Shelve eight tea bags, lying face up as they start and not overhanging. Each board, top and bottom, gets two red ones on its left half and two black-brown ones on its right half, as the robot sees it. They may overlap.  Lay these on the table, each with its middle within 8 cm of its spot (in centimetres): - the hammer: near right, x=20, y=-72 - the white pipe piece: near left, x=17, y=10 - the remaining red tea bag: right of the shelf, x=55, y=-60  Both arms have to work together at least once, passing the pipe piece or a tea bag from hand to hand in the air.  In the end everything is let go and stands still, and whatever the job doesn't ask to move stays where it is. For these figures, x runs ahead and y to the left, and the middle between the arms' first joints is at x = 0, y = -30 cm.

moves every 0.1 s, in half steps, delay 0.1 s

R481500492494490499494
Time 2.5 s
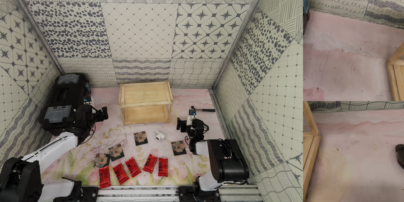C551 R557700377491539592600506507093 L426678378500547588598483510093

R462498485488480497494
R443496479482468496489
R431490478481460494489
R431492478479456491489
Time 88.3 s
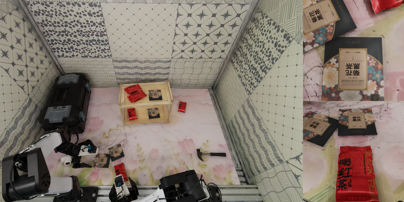C551 R468709289467551580592499538078 L425710317560580496496498400092

hold
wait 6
R489508522 L520516501
R479516546 L541532499502496499500
R476524550 L543546500
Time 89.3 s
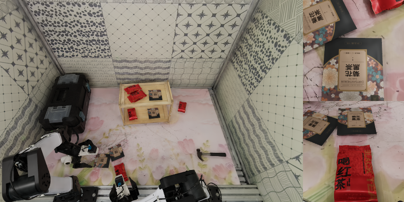C551 R468710289467551580592499539078 L426710316560580496495498400092

R473528545 L531548507504494501500
R475530519 L512538519506492501500
R479534503496494499500 L504530519506494501500
R484532498496494499500 L503524513
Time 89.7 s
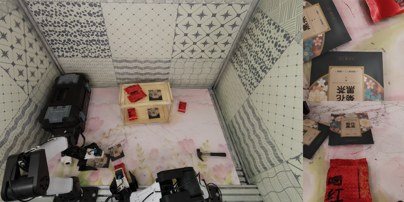C551 R466713297469550581593498537078 L431716315560580496496498400092

R488532499496496501500 L502522509
R492534500 L503522505
R491534502 L504522501
R491526502 L504522501
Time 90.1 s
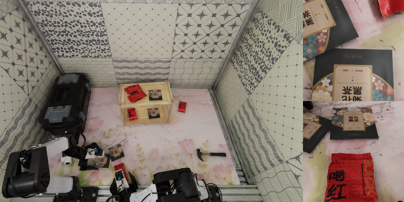C551 R466716296468550581593498538078 L431718316560580498497499400092

R490518500 L504520501
R490512500494498499494 L504518501
R492512500494498499494 L504514501
R492512500496498499489 L504512501500500500494
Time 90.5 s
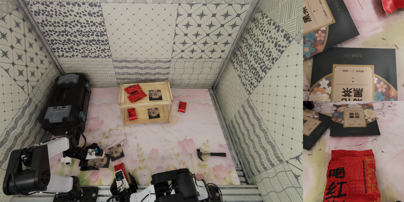C551 R466718296468550581592499538074 L431720317560580498497500400092

R492512500496498499489 L502512499498500500494
R494510501496498499489 L503512497498500500489
R494506501496498499489 L501512494498500501489
R496502501498500501489 L497512493497502503489
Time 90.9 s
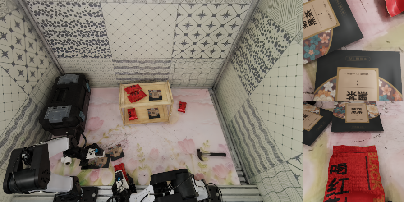C551 R465719296467551580592498539057 L432720318562579499498501400080

R496500501500500502489 L496512493497502505489
R498488500500500502489 L496492493497502505489
R498476500500500500489 L494472492496502507494
R500456502500500500489 L502436500497496505494
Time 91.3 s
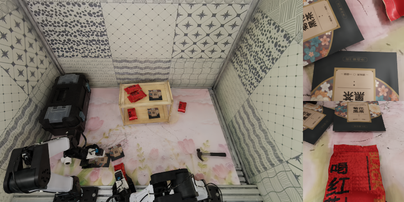C551 R465720296467551579592499540050 L432720317562578499498500400074

R500438502500502502494 L510402511498490501494
R503426513499502504494 L523390526501486496504
R506422526501504506494 L531398524496482493500
R511434531501504504504 L533416518490482489500
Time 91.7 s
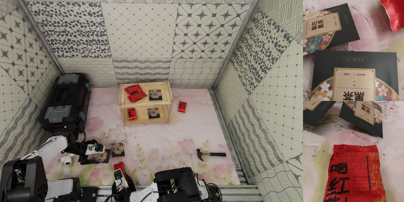C551 R465714297467552579592498539049 L433708320560580503500503400074

R520452539 L538416523493478488500
R527468543 L542410532495476486500
R529476544500500498500 L541412534499478487500
R524478547 L544408541501476486500
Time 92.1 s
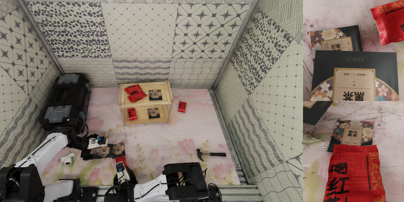C551 R468709304470552580593497537049 L439698324561579504508500400074

R518478545501500504500 L543410543501474486500
R517480543 L544412541503476486500
R514482544501500506500 L542408547506474485500
R514482544500500508500 L543406551508472485500
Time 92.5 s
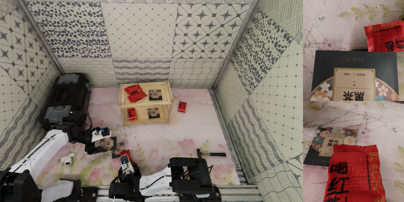C551 R473709312472552580593495535049 L445689329563577509517497401074

R513482542500500508500 L541410553509474486500
R512480544500500510500 L542408557511474486500
R512480544500500510500 L541410561511472488500
R513480542502500511500 L539414561512472491500
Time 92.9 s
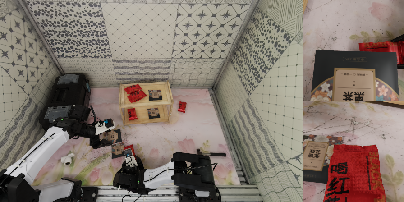C551 R476710320474553581594495533049 L452678334565574515527495404074

R515480542502500509500 L542418567512472491500
R514482544502500509500 L543420570512470491500
R515480542502500509500 L543422572512472491500
R517480543502500511500 L546422574515472489500
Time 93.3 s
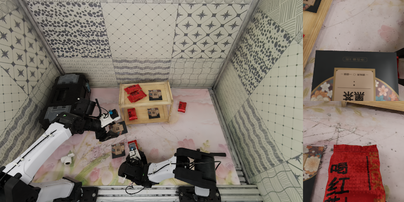C551 R481711327476553581595495531049 L459670340565573522536495407074

R517478543502498511500 L548422577515470489500
R515478541502498511500 L544426574517472490500
R515476542504498511500 L549428579517472488500
R515476542504498511500 L552430584519470488500
